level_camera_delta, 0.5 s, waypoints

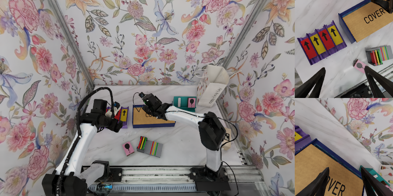R 20 711 546, -15 60 79, 73 -47 50, 75. L -197 691 383, 22 88 43, 89 0 -45, 94. Camera 881, 0 77 64, 100 0 0

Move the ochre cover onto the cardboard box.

R514549541454564540501 L500500500
